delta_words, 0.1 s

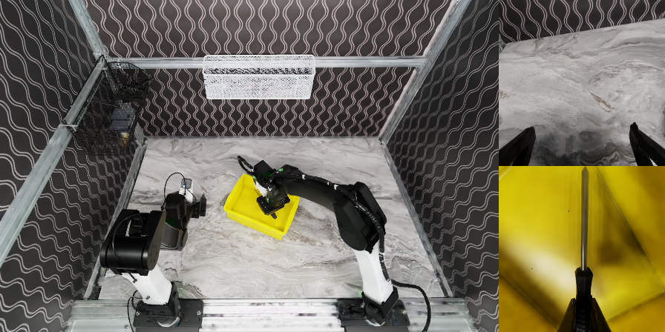R 75 858 473, -8 99 15, 86 -1 51, 15. L -223 843 519, 2 43 90, 99 10 -8, 93. Camera 910, 0 79 62, 100 0 0

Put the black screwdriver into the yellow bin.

R left 6 down 27 near 1 tipnear 1 ccw 1 open 25 L right 0
